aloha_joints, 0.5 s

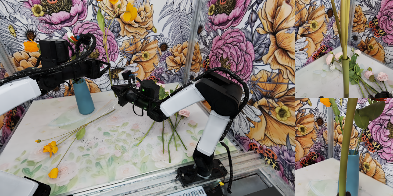R joints 43 87 39 56 -2 -2, 329 7 276, 70 70 14, 70 -71 4, 4. L joints -32 74 73 -10 18 -2, 327 34 389, 62 -76 -18, -76 -64 8, 44. Camera -284 7 633, 80 -20 -57, -25 -97 0
[-0.557, 1.290, 1.267, -0.170, 0.318, -0.032, 0.48, 0.743, 1.526, 0.672, 0.978, -0.044, -0.028, 0.05]

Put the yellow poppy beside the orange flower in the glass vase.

[-0.584, 1.366, 1.332, -0.135, 0.293, -0.054, 0.48, 0.743, 1.526, 0.673, 0.975, -0.044, -0.027, 0.00]
